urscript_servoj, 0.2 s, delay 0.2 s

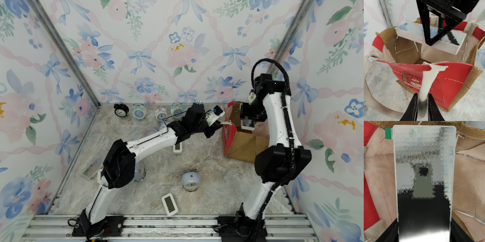R joints -8 113 125 -86 1 3, 414 -369 244, 27 -6 -96, -21 -98 0, 57. L joints -50 132 115 -4 18 7, 395 -234 219, 34 -87 -35, -93 -36 0, 12. Camera -46 -48 796, 63 0 -78, 0 -100 0
servoj([-0.1435, 1.9693, 2.1887, -1.5056, 0.0193, 0.0549]) # right
rq_move(96) # right
servoj([-0.8674, 2.2965, 2.0019, -0.0677, 0.3120, 0.1279]) # left
rq_move(223) # left

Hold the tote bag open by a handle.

servoj([-0.1327, 2.0307, 1.9992, -1.3859, 0.0134, 0.0668]) # right
rq_move(157) # right
servoj([-0.8651, 2.2996, 2.0082, -0.0855, 0.3171, 0.1286]) # left
rq_move(255) # left
